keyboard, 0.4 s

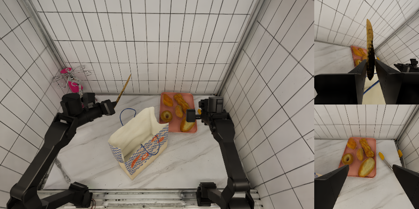R 235 623 475, -3 64 77, 100 1 3, 86. L -199 529 451, 60 30 74, 72 -60 -34, 14. Camera 915, 1 76 65, 100 -1 0

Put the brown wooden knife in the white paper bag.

L> d60 r21 s74 k18 e5 l6 x14
